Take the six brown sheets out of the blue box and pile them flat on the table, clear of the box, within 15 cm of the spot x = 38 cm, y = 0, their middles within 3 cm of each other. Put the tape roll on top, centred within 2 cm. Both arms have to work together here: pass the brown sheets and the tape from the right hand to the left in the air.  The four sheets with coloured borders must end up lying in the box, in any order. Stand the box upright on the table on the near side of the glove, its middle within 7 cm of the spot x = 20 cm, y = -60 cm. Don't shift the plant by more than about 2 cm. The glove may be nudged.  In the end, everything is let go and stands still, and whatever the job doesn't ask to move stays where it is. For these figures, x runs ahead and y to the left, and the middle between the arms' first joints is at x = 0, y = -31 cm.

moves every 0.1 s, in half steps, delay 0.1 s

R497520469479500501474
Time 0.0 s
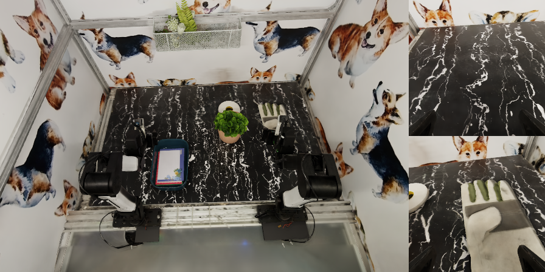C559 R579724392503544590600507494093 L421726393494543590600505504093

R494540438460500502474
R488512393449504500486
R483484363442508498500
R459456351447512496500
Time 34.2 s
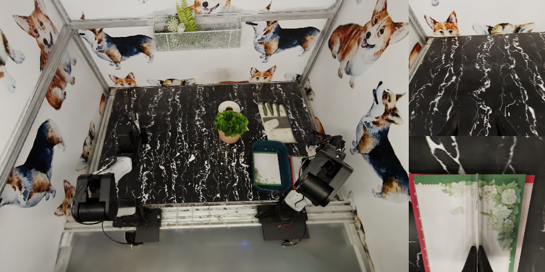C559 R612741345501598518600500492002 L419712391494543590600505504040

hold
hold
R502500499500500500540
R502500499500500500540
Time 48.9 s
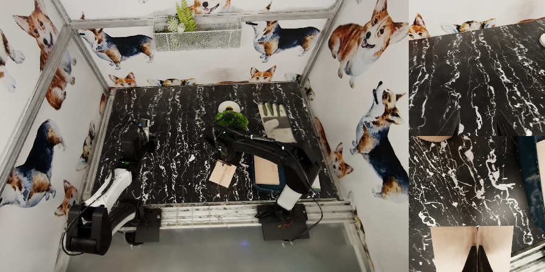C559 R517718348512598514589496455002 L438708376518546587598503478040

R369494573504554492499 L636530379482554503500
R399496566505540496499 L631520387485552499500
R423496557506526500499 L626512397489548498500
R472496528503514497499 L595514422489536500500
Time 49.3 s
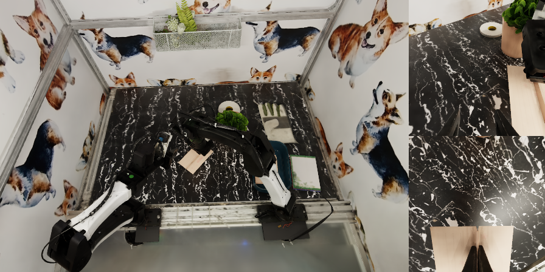C559 R491719362512598514576500436002 L464707357548548574583502445040

R499494509502508495499 L567514441492528501500
R516496498499504492499 L530510472494512502500
R515498499500502494499 L509506490
R511498500 L501504497
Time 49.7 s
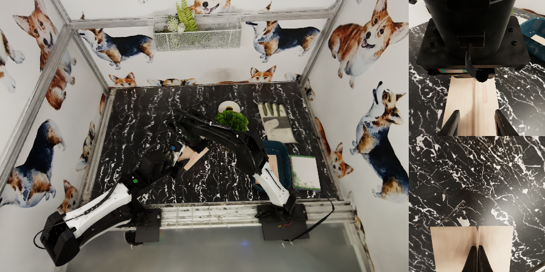C559 R487718364512598514574501432002 L475707348560549563573500431040

R510498503 L499504498
R510498503 L499504498
R507498502 L499504498
R505498502
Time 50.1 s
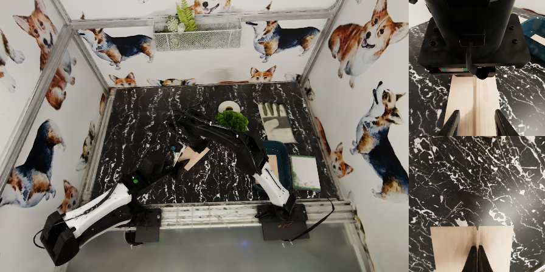C559 R488718364513598514574500432002 L475708347560549563573500431040

hold
hold
L501496502
L501494502
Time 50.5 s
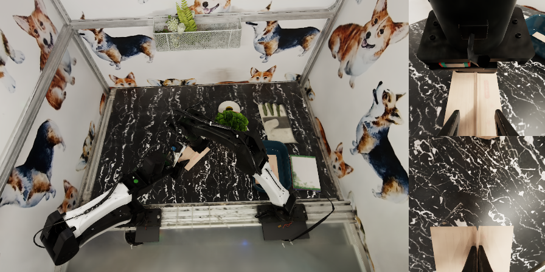C559 R489718364514598514574499432002 L474708347559551563573499432040

L503494501
L503494501
L501496502
hold
hold
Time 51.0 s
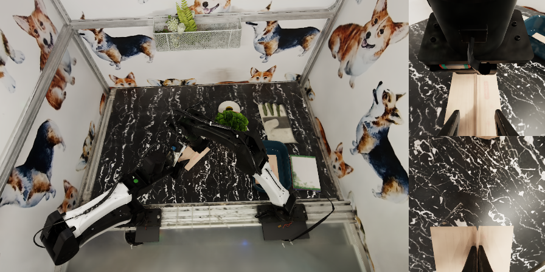C559 R489718364514598514574499432002 L475708347559550563573499432040

hold
L507494508504500494500
L514490514509500490500
L517514517509500490500
L517542517507500491500
L507570506500500500500
L497576497494500507500
